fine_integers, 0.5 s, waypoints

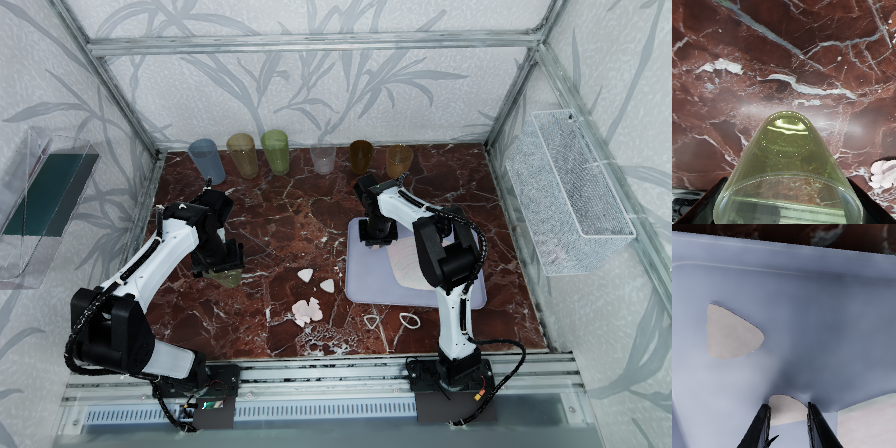R 359 -151 17, -1 0 -100, 1 -100 0, 26. L 241 241 122, -1 0 -100, 21 -98 0, 72. Camera -132 -36 963, 51 0 -86, -2 -100 -1
35882,-15145,1725,31399,226,-137,2603,24103,24137,12153,-31236,-3344,205,7211

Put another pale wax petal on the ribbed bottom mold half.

33039,-8935,5321,31117,3939,-257,1550,24076,24140,12151,-31238,-3328,207,5194
